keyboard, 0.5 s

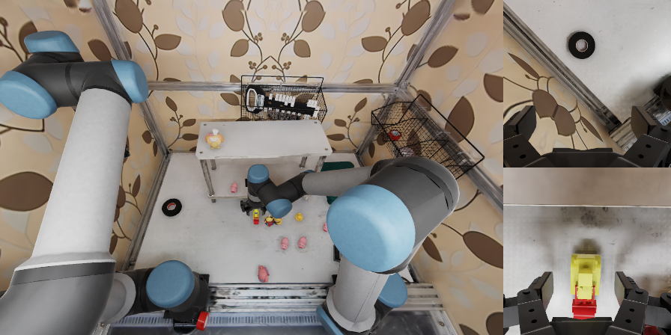R 26 846 454, 0 100 1, 100 0 5, 56. L -401 441 454, 0 100 -1, 73 -1 -68, 85. Camera 880, 1 76 65, 100 -1 0

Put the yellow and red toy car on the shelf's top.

R> f5
